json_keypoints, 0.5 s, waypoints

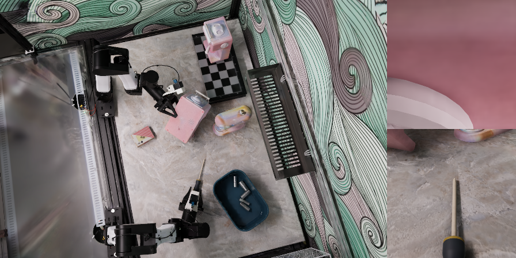R 359 -178 52, 34 88 -33, 93 -37 -2, 39. L 322 158 110, 61 -78 -13, -43 -46 77, 46. Camera 343 -236 1417, 3 23 -97, 99 -13 0
{"right": {"points": [318.0, -283.6, 91.9, 331.3, -167.1, 52.7, 386.4, -189.0, 51.4]}, "left": {"points": [249.6, 252.1, 125.5, 308.0, 142.5, 135.4, 336.7, 173.3, 84.0]}}

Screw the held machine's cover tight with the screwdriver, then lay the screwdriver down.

{"right": {"points": [321.7, -272.7, 52.3, 337.6, -157.2, 10.8, 393.1, -180.9, 10.2]}, "left": {"points": [245.3, 251.2, 124.2, 311.2, 150.7, 115.3, 320.7, 160.8, 98.3]}}
